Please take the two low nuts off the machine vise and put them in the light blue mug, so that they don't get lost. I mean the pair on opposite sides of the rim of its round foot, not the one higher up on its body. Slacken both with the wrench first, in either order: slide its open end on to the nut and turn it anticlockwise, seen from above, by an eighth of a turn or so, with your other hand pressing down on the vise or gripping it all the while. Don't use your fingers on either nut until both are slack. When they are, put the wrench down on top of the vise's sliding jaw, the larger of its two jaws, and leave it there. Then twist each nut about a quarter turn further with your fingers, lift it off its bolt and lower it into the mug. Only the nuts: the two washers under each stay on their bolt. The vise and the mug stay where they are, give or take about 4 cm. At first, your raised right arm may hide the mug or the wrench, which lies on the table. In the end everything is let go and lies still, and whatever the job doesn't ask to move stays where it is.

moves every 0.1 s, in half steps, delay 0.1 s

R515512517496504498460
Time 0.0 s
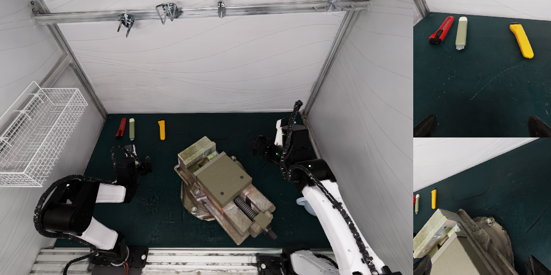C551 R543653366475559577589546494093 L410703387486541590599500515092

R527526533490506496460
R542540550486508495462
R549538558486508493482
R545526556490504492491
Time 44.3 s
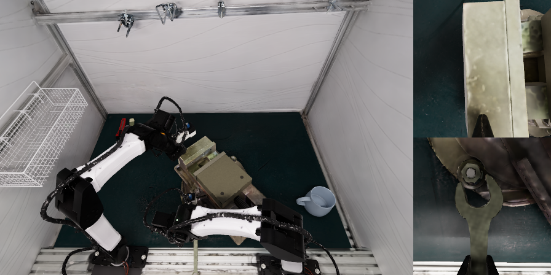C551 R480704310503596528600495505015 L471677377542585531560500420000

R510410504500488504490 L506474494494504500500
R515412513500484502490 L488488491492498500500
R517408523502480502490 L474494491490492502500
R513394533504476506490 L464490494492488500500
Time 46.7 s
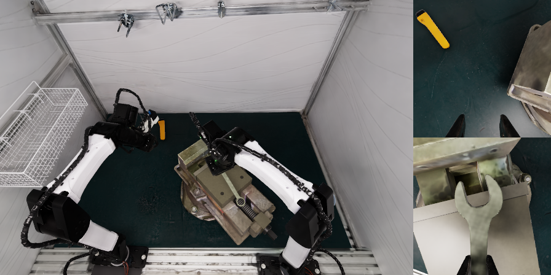C551 R503672355490594532589495544015 L439667382528583549588498453036

R493508526499486512490 L480498501504490500500
R487516513499488512490 L482496501504492500500
R478514501499490512490 L484496501502492498500
R478516497499490514490 L484496501502492500500
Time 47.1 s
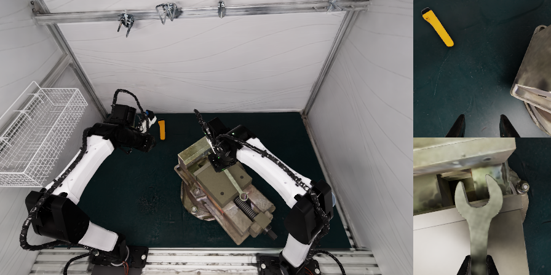C551 R505676359489594532588494548015 L437667383527582550590498456036

R478508499501492514490 L484498499502492500500
R478498499503494516490 L488498499502494500500
R478492501503494516490 L488498499
R478492501503496516490 L486496499502494500500
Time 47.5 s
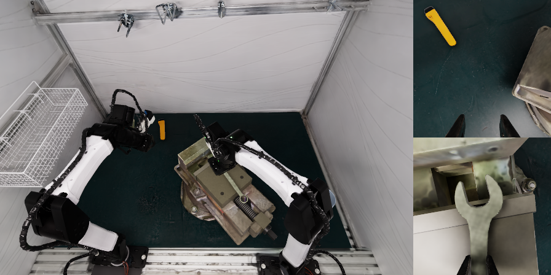C551 R505681359489595530587494549015 L436667383526582551590498457036

R480496499503496516490 L486496499502494500500
R480496497503496514490 L488496499
R482498497501496514490 L490498498
R482502497499496512490 L490498498
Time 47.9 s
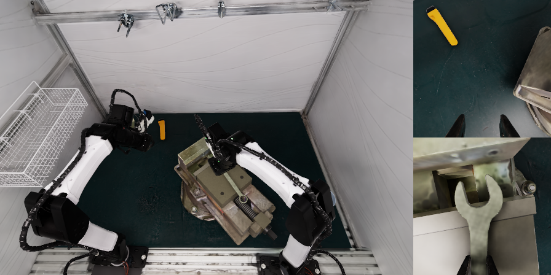C551 R505681359488594532587495549015 L435667383525582551591498458036

R482500497499496512490 L490498498
R482500497499496512490 L490498498
R482500497499496512490 L492498498
R482500497499496512490 L496498500
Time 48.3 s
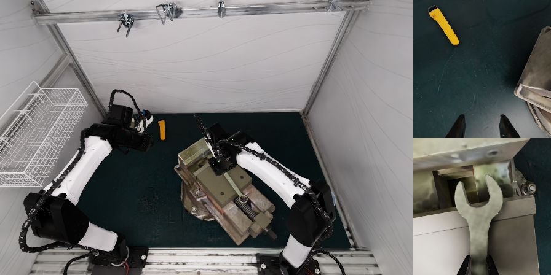C551 R505681359487594532587495549015 L434667383525582551591498459036

R480500497497496512490
R480500497496496510490
R482502497496496510490
R482500497496496510490
R480500497497496512530
R480500497496496510530
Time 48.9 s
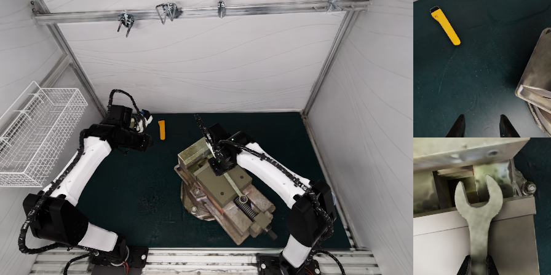C551 R505681359487594533587495549017 L434667383524582552592498460036

R480502497496496510523
R484502493496496508500
R490502494496496506500
R494500494
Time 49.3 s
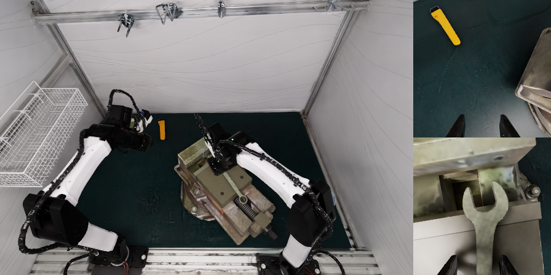C551 R503681359484593532587498550043 L434667383524582552592498460036

R502486496
R508472498
R504450498
R500430500
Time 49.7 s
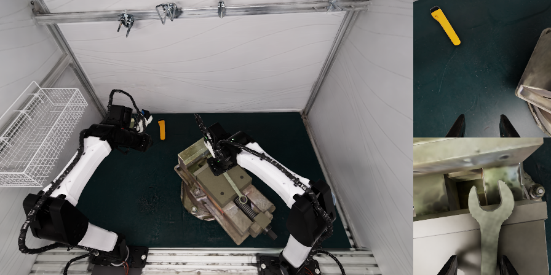C551 R502680358482594530586500551043 L434667383524582552592498460036

R479424481500502498500
R466432453496502496500
R457456430490504492493
R455476422485506489493
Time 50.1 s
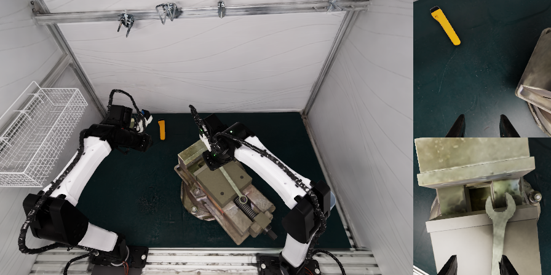C551 R496669356479593531585502553042 L434667383524582552592498460036

R463488428487510487500
R467500433487514487500
R467506435489516486500
R465508437489516488500
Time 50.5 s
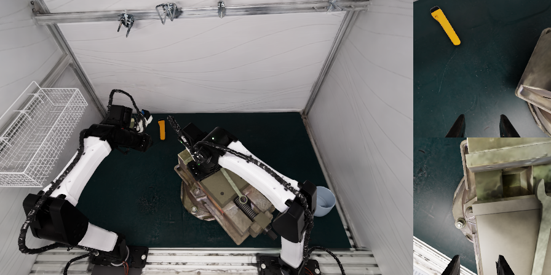C551 R486669344482596522584504554037 L434667383524582552592498460036

R478504459496514490500
R480514463496516490500
R478524463496516490500
R470536457493516488500
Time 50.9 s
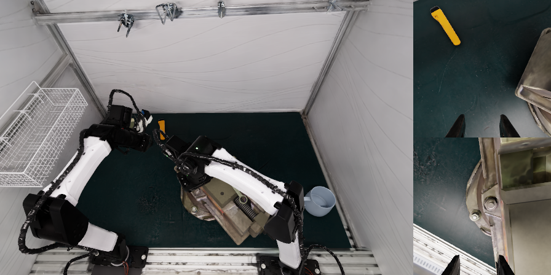C551 R479673335486598517586504551037 L434667383524582552592498460036

R477528467496512490500
R483540477494512490500
R487550483494514490500
R483566479491514488500
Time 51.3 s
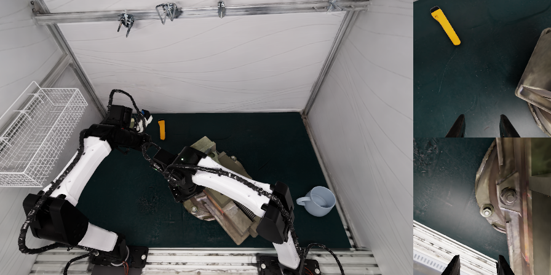C551 R474680329491599512588503548037 L434667383524582552592498460036

R487582481489514486500
R491586486489512488500
R498576494490512492500
R506560504494512494500
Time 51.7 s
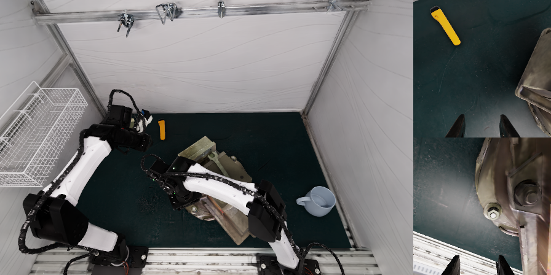C551 R473694326498600505590500543037 L434667383524582552592498460036

R509544512496510498500
R515534515498510498500
R517528517500510498500
R515522515500508496500
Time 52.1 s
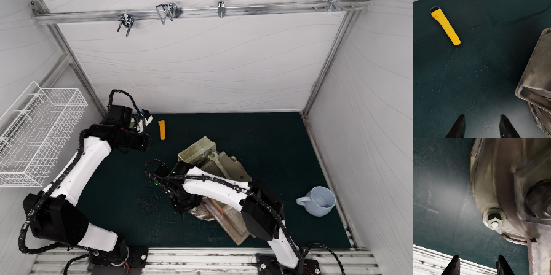C551 R474702326499600501591500541037 L434667383524582552592498460036

R513516511502506496500
R511514512
R514516509
R515516511
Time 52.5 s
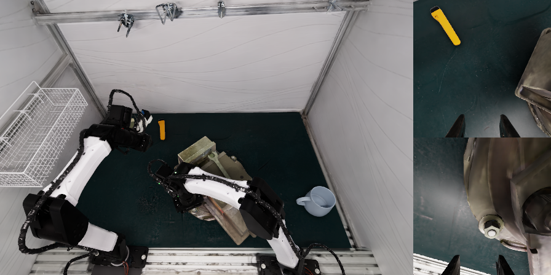C551 R475705327499600501592500539037 L434667383524582552592498460036

R515516511
R512510509
R510506508
R510500508
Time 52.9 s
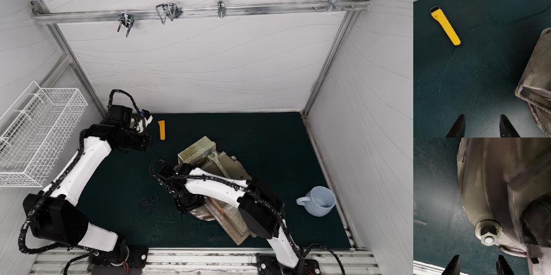C551 R475707328499600501592500538037 L434667383524582552592498460036

R510500506
R512500505
R512500505
R512500503
R510500502
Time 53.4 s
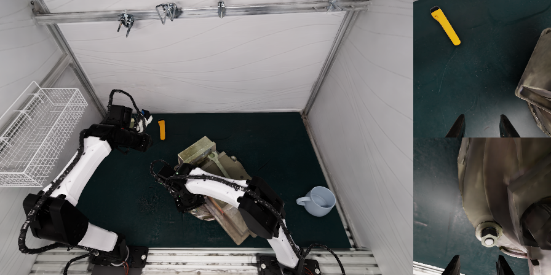C551 R475707328499600501592501538037 L434667383524582552592498460036

R510500502
R508500502
R506500502
hold
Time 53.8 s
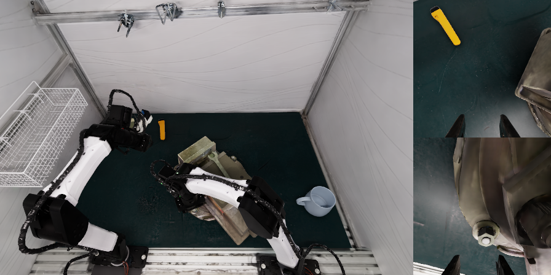C551 R476707328500600501592499538037 L434667383524582552592498460036

hold
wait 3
R500506502500496502500
R502514504498494502500
R502520506500492502500
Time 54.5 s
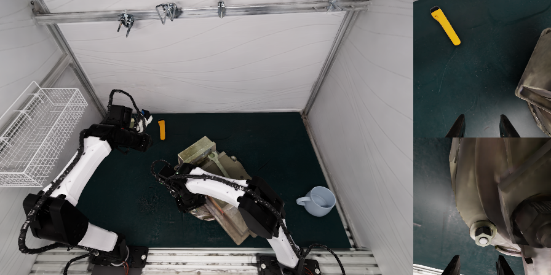C551 R477708328501600501593498538037 L434667383524582552592498460036

R500522508500490502500
R494520506500488504500
R492520506500490504500
R492520504500490504500
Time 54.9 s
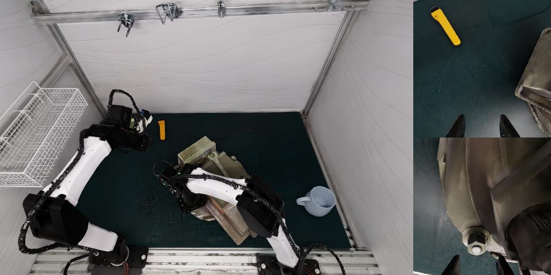C551 R478711329503600501592497539037 L434667383524582552592498460036

R492518504500492504500
R492516502500492504500
R492514502502494506500
R492510502502494506500
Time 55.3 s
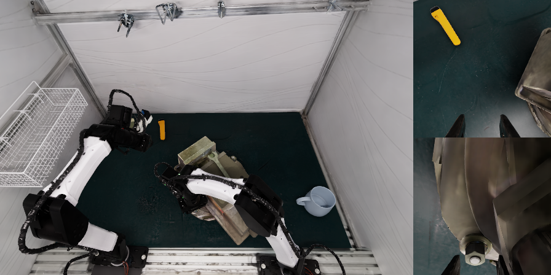C551 R478713329503600500591497541037 L434667383524582552592498460036

R492506502502496506500
R488498505502496506500
R490498502502496506500
R490498502502496504500
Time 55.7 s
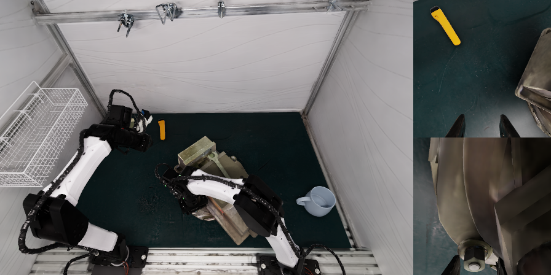C551 R479715329503600500591498541037 L434667383524582552592498460036

R490498502502496504500
R492498502
R494498500
R496498500
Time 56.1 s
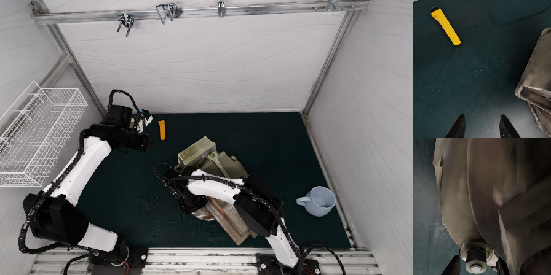C551 R478715330501600501591498542037 L434667383524582552592498460036

hold
hold
hold
R500498498500500500464
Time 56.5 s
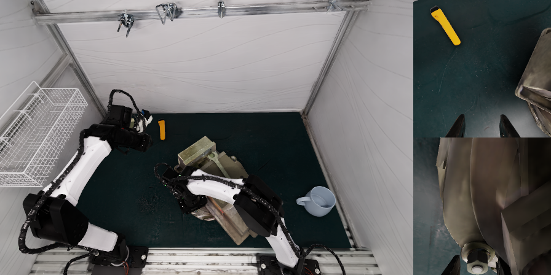C551 R478715330501600501591499542037 L434667383524582552592498460036

R498498496500500500463
R500498498500500500483
R502498498500500500483
R502498500500500500482
hold
R502498498500484500490
R502498498500468500490
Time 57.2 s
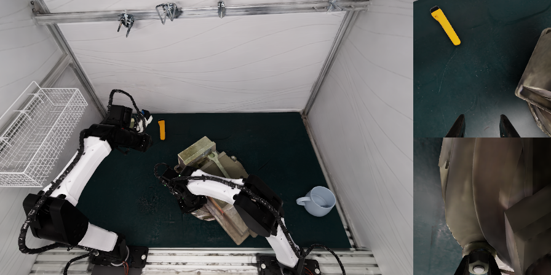C551 R477715330500600501590499543019 L434667383524582552592498460036

R502498500500436500490
R502498500500408500490
R502498500500382500490
R502498498500362500490
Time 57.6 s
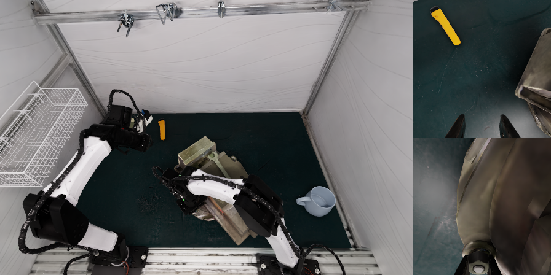C551 R477715329500600501573499568019 L434667383524582552592498460036

R502500498500354500490
R500502498500348498490
R502504500500358498490
R502504500500368498490
